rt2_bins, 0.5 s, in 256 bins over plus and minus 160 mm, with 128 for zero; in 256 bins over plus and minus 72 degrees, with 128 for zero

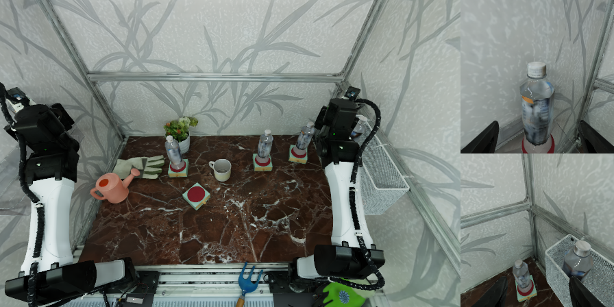R 416 -419 450, 83 -51 -25, -53 -85 -3, 63. L 335 494 513, 62 78 0, 78 -62 0, 84. Camera -114 -55 896, 63 -1 -77, 0 -100 1

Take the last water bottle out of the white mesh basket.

0 132 83 129 131 132 112 88 128 128 127 128 129 128 28
